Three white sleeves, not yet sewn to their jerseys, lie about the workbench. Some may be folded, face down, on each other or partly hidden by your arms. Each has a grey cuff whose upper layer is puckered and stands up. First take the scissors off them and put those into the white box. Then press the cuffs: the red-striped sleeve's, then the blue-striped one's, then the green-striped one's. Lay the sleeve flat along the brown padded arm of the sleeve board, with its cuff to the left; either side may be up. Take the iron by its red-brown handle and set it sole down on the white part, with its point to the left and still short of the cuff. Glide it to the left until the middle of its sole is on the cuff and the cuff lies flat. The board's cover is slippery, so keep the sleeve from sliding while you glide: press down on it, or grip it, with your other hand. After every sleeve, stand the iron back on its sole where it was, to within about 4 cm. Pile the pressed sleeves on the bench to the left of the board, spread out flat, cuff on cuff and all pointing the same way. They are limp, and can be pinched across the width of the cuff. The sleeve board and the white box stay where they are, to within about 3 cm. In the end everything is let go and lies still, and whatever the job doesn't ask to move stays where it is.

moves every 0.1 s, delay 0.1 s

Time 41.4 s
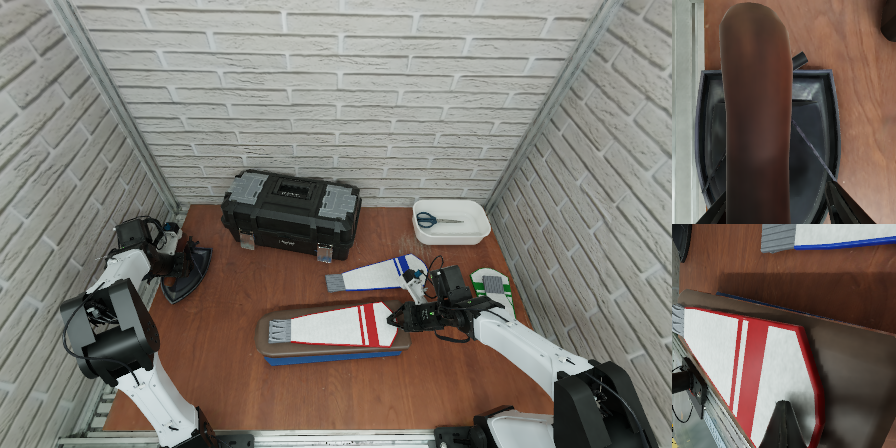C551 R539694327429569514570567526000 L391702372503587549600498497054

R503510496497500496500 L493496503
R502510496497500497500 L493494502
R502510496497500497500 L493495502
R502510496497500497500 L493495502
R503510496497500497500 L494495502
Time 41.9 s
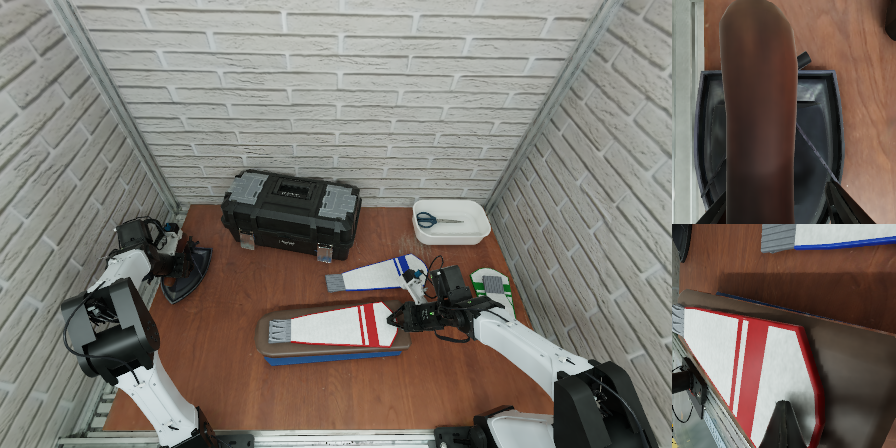C551 R539694327429569514570567526000 L391702372503587549600499497054

R503511496497500496500 L496495502
R503511496497500496500 L498497502
R503510496497500496500 L499498501
R502510496497500497500
R502510496497500497500
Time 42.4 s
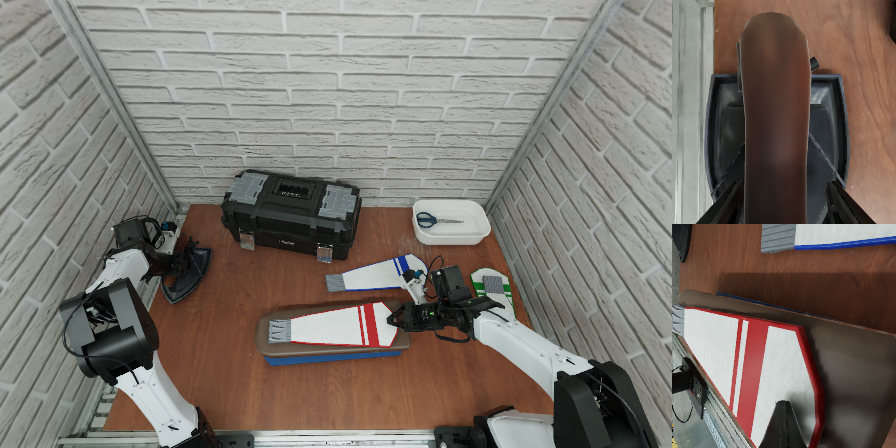C551 R539694327429569514570567526000 L389701373502587550600500497054

R502510496497500497500
R502510496497500497500
R503510496497500496500 L501501499499500500460
R503510496497500496500 L501500499499500500460
R502510496497500497500 L501501499499500500464
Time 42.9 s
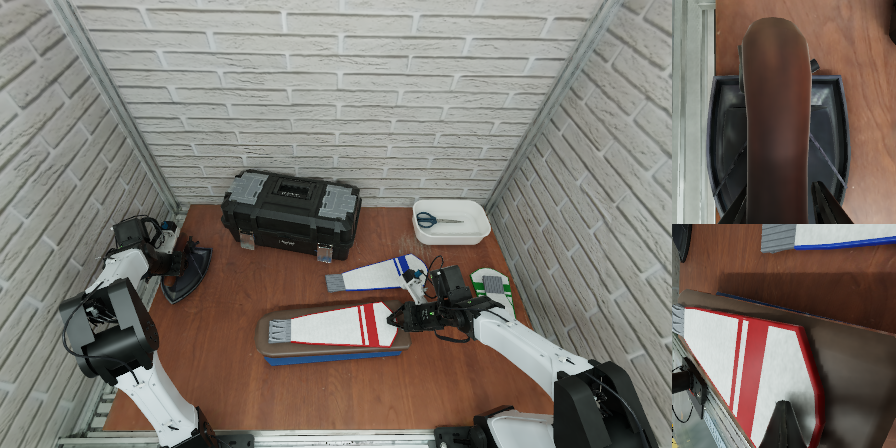C551 R539694327429569514570567527000 L389701373501587550600500497027

R502510496497500497500 L502500499499500499473
R502510496497500497500 L502501499499500499473
R503510496497500496500 L502500500499500499473
R503510496497500496500 L501491499
R502510496497500497500 L502482498
R502510496497500497500 L502466496
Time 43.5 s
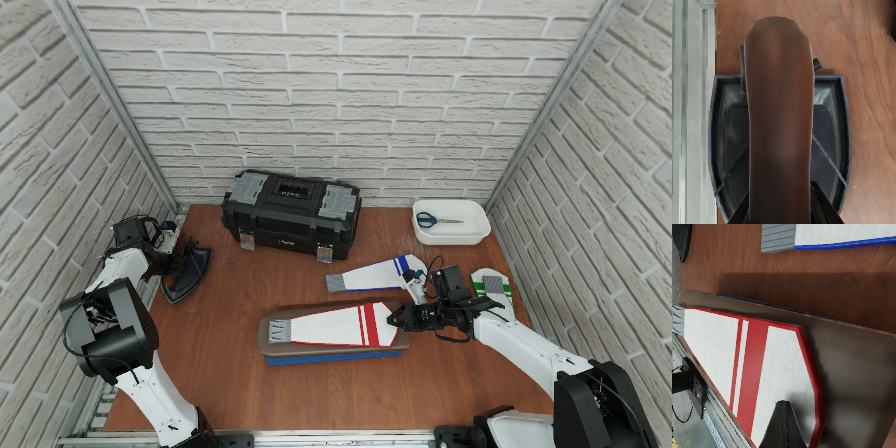C551 R539694327429569514570567527000 L389701373501587549600500497027

R502510496497500497500 L502450495
R503511496497500496500 L502442497
R503510496497500496500 L502436502506499500490
R503510496497500497500 L500440509511499501490
R502510496497500497500 L498443516515500502490
